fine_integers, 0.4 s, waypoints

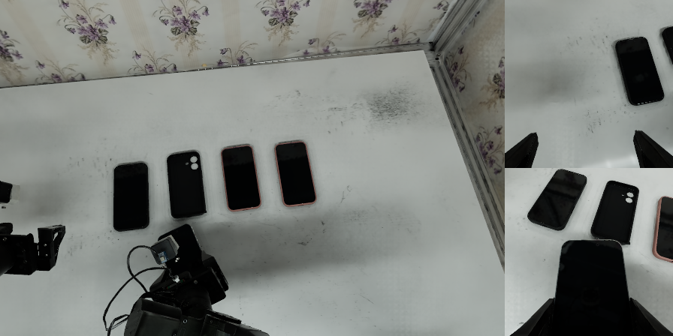R 268 100 75, 69 18 -70, 31 -95 7, 71. L 357 354 133, 58 -11 -81, -18 -98 0, 92. Camera 174 -15 761, 37 -5 -93, -13 -99 0
26780,9979,7484,-27996,-4919,-11919,7113,35657,35361,13314,29224,-2698,9526,9211

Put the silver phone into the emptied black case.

30048,9613,7911,-28612,30,-12970,5616,35651,35354,13307,29223,-2699,9513,9256
